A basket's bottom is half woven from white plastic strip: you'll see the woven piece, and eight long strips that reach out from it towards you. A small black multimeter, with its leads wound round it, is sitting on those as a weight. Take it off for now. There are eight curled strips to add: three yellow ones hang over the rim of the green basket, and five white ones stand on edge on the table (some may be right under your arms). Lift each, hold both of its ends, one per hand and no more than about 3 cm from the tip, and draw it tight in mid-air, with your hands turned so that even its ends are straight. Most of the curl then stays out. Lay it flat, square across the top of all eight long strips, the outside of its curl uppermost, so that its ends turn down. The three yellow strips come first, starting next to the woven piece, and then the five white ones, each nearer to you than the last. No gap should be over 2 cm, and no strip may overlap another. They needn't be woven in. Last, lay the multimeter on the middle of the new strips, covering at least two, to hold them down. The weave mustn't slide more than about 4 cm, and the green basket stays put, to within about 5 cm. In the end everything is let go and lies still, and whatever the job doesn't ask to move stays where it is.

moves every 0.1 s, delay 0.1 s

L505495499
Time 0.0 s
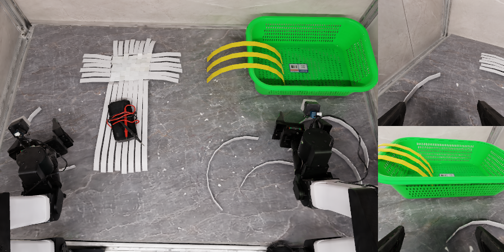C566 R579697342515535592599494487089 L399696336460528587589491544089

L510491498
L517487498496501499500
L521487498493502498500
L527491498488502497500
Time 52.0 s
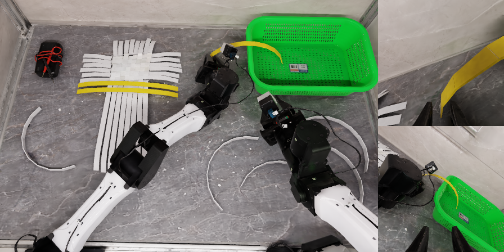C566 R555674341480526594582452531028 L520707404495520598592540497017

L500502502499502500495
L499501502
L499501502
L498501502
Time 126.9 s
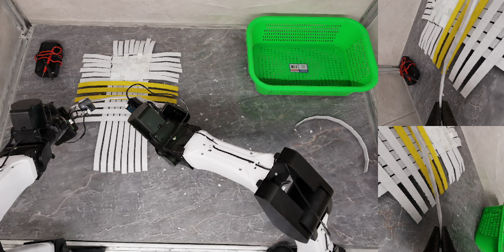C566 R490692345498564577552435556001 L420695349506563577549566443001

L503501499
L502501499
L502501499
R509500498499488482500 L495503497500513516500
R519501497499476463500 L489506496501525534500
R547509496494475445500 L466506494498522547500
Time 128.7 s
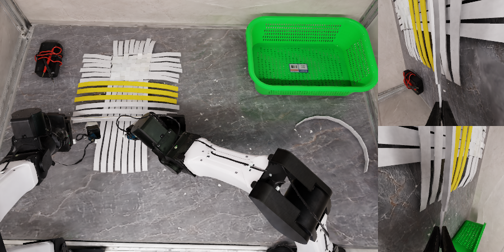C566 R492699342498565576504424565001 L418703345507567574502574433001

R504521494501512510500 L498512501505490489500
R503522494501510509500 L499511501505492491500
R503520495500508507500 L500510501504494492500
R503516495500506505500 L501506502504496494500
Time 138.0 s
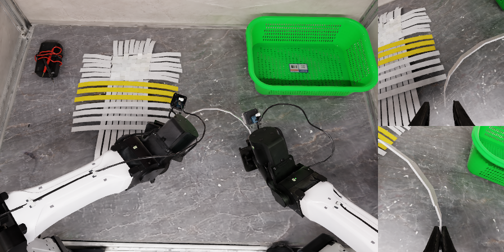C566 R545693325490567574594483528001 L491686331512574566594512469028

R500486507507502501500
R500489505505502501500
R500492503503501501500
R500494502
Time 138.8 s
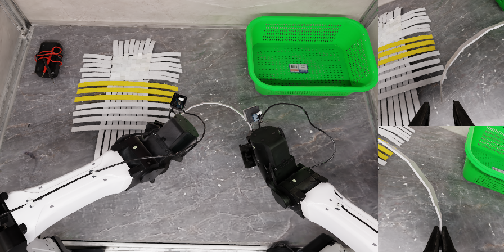C566 R545690327491562578595482526001 L491686331512574566594512469028

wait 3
L500506502501500499500
L500513504
L500521506502499498500
L500527507502500497500
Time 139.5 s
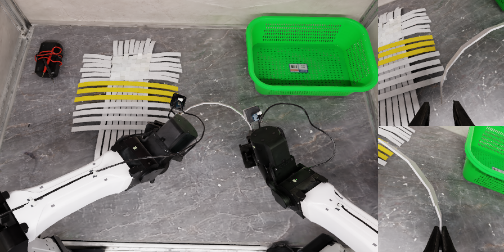C566 R545690327491562578595482526001 L491689331512573567595512470028

L502525508503500496500
L504520509503500495500
L506511509504500495500
L506506507503501496500
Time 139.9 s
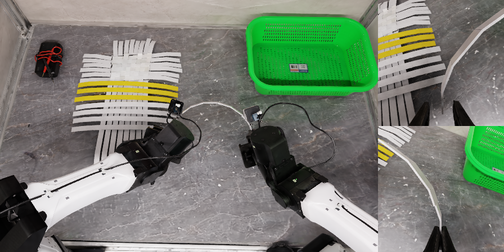C566 R545690327490562578595483526001 L490697333512573567595511471028

L504502504503501497492
L503501502502501498492
L501502500501501499495
L501502500
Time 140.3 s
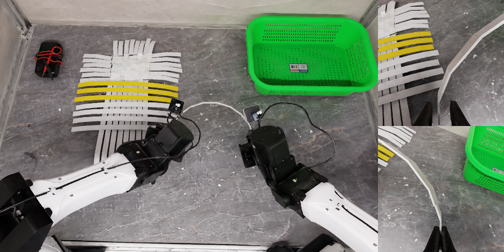C566 R545689327490562578595483526001 L491697334515571569595509471021

L500502500
L500503499
L499503499500500500491
L499502499500500500491
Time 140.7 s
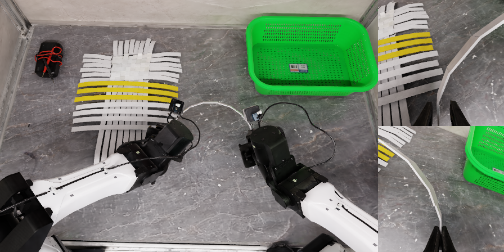C566 R545689327490562578595483526001 L491698334515571569595509471017

L500500500500500500495
hold
hold
hold
L500499500500500500488
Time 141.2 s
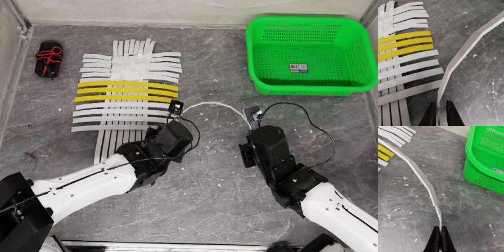C566 R545689327490562578595483526001 L491698334515571569595509470012

L500500500500500500488
hold
hold
hold
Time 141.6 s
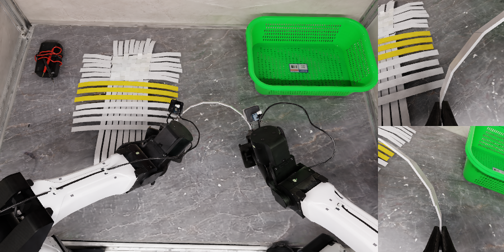C566 R545690327490562578595483526001 L491698334515571569595509471001

hold
R492494504502497497500 L490494502502503503500
R484488508504493494500 L479489503504507506500
R464485513507489489500 L451484507507511513500
R446483516509485487500 L429479510509515518500
R434484518510484486500 L415477514510516520500
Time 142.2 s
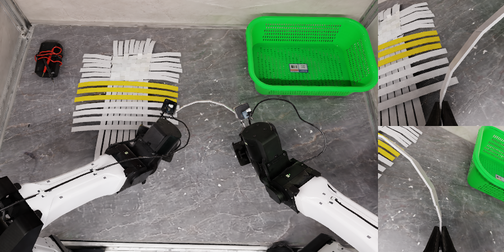C566 R535688329487562577589474536001 L478696336513570571592519465001

R433484520510486486500 L414478515509518521500
R434485520511487485500 L417482514508520522500
R434486520511488485500 L419484513507521523500
R434490519512487484500 L420488510506523525500
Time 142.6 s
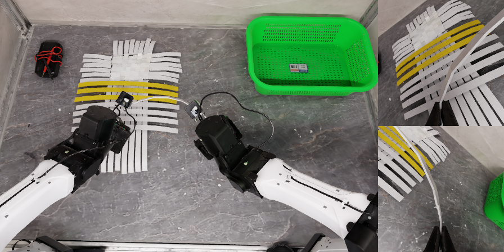C566 R511686335481560578576459550001 L447690342508566575582538458001

R433492518512485483500 L420491509506525527500
R449502511513485483500 L438502501505525528500
R464511506514484483500 L456510495506525528500
R484515500512490488500 L481517491504520521500
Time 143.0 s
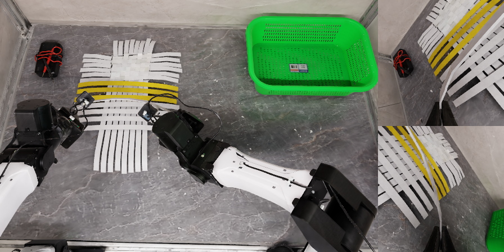C566 R492688338477557579557442558001 L422691344506565575563557446001

R492515498509495494500 L493516493504514513500
R497509497506498498500 L500506499505508507500
R499504498504500500500 L502499502505505503500
R499501499503500501500 L503495504504503501500
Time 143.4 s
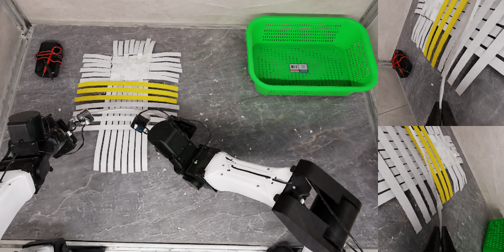C566 R490692338476554581551436558001 L420696341506565575550563441001

R499501498 L503495503503502500500
R499502498 L503497501
R499503497 L503497501
R499502497 L503498500
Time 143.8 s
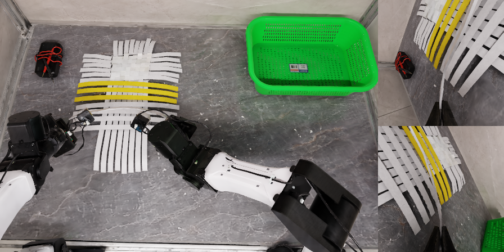C566 R490691339476553582551436557001 L420696341506564576549565442001

R499502497 L503498500
R499501499 L502499500
L502498500
L502498500
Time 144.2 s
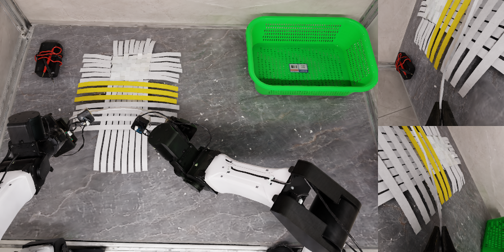C566 R490692338476552582552435556001 L420695342506564577549565442001

L502499500
hold
R511510496498487480500 L494501498501513517500
R524518492496475461500 L487504497502525535500
R550525495491476445500 L465503496499522548500
R574526500489482437500 L446501495497514555500
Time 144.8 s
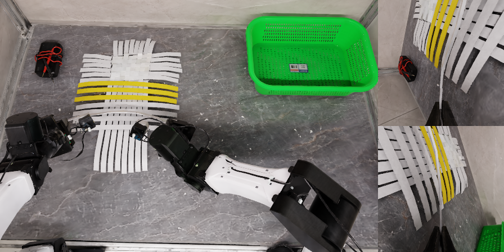C566 R490694337474556578532428562001 L418697340506565576531571437001

R604526503489500437500 L425492494497493550500
R633530503489516436500 L402487490498472545500
R631532502491523445500 L403485491501465535500
R629533502492527451500 L404485492502461530500
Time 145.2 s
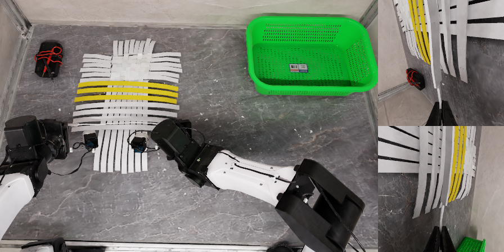C566 R491695336473562573497423564001 L418699339506566575494575435001

R630537500493530455500 L405486491503458525500
R631541499494533457500 L405487491504455522500
R590534500496527475500 L435495496504467511500
R549526502498520492500 L464502501503478501500
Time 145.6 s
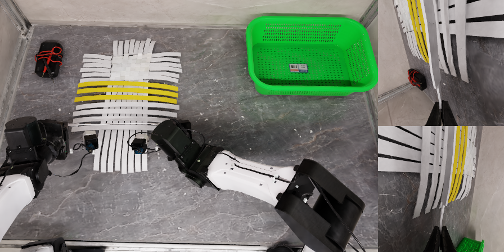C566 R491696336472562574498423564001 L418699339506565576495576435001

R533524500498517499500 L477506502503482496500
R516519501500515507500 L489511502503487491500
R511522498500514508500 L493516499502488490500
R506522497500512510500 L497519498502490489500
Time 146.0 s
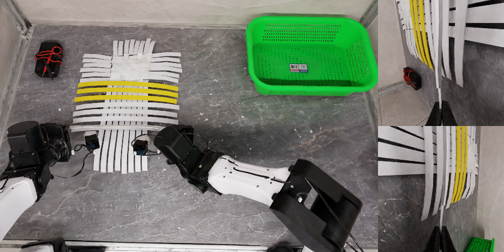C566 R491701334472560574509424565001 L418703338507564576507576436001

R505520497500511508500 L498518498501491491500
R505518498500509507500 L499517498501494492500
R504514498500507505500 L499513498501496494500
R504511498500505503500 L501511498500497496500
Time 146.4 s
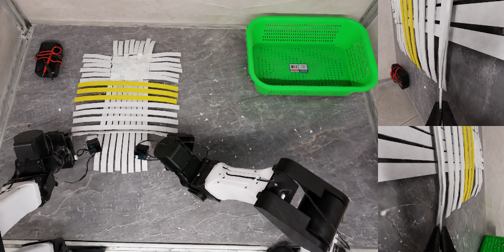C566 R491707332472559576517426565001 L418709335507564576515575435001

R505507500500504501514 L501507499500498497514
R505504501500504500508 L501504500499499498508
R512500503500503501511 L493502503500499499511
R520497505500504501500 L485500505
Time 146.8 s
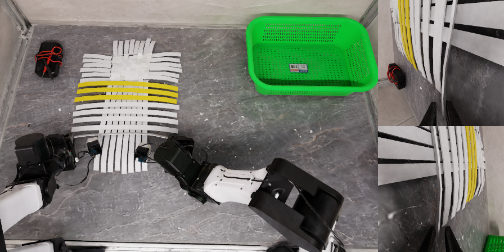C566 R491708331471558576519426564010 L419711335509564577517575436010

R525495501499504501508 L481499498499498500508
R524488498500503501500 L481497491498499501500
R519473493 L488485494500501501500
R514465490501501502500 L493475498
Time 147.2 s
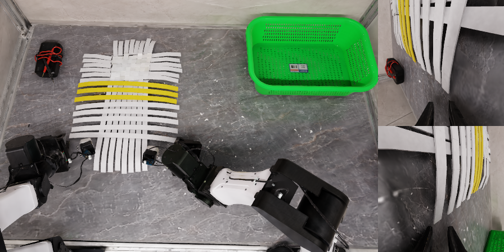C566 R497710329473560576519426565017 L413710333507563577519575437017

R530455491501499498500 L492468509497493493500
R549452490501498493500 L485463519494484485500
R570458494501497488511 L478470535490475477540
R580465501501497485511 L474481544486469473540
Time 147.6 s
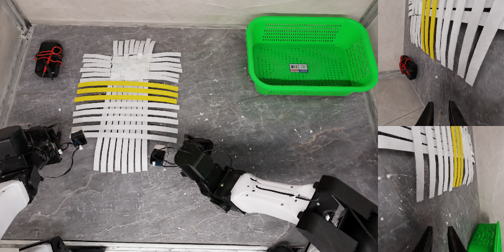C566 R507693327471555578518423561022 L411696340507561579530574440035

R584478506501496483506 L473495553484468471540
R583486506500494482500 L473501556484467472532
R575492506499492482500 L472503559485467473523
R567494505499490482500 L472503561487468474508
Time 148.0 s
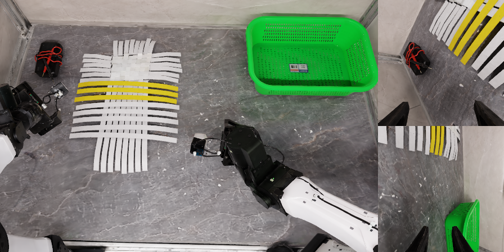C566 R531685331479554581511419557028 L403692359504567574560558445084

R544499501499489484500 L473507562487468475500
R527503496498489486500 L475511560487468475500
R510505493497491490500 L476517555486467474500
R505504493497494494500 L478521550486466473500
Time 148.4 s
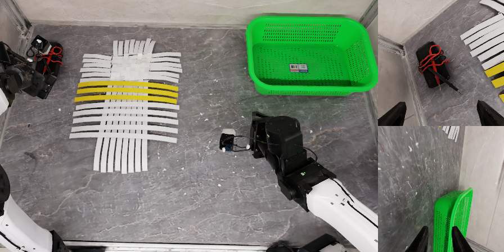C566 R545683334481556581494417556028 L393691385502571570587533464088

R505502493498497497500 L484525536485468474500
R506501494 L488527524485469475500
R506501495 L493525508486475480500
R506501495 L496522500488480485500
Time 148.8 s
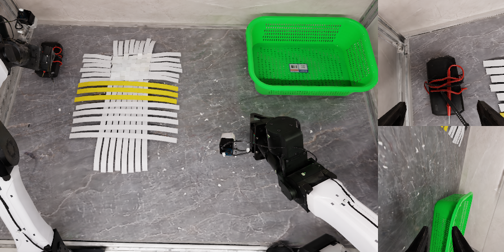C566 R545683334480556580491417556028 L389695399502576565599508487088

R505501496 L497518495491487491500
R504502497 L497514496493491496500
R502503498 L496512497495494499500
R501502499 L496511499495496500500
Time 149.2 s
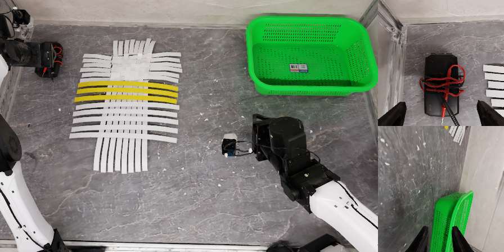C566 R546683333480557579491418557028 L389697398503579562600500496088

L496510499496496501500
L496510499496497501500
L496510499496497501500
L497507499497498501500
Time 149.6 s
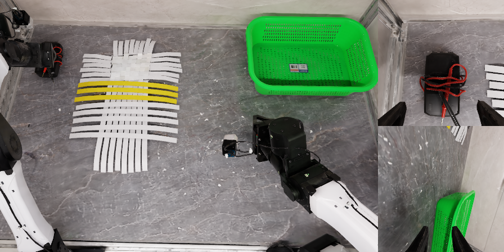C566 R547684333480558579490419557028 L388699397502580560600499498088

L498503500
hold
L501498501
L501497501
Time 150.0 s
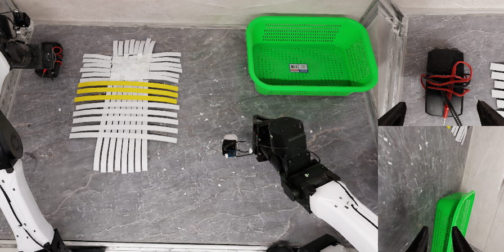C566 R547684333480558579490419557028 L387700397500581558600500499088

L501498501
L501498501
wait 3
L501505505502503500500
L502511510503505500500
L504524512503505500500
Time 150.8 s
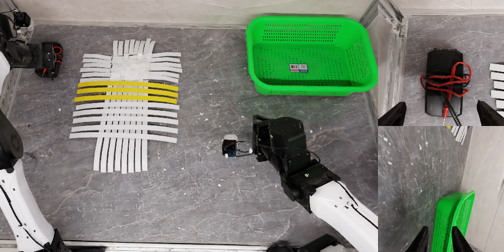C566 R547684333480558579490419557028 L388700398501581559600500499088

L505535512502506500500
L506540507500505499500
L506541503499504499500
L505533500499503499500
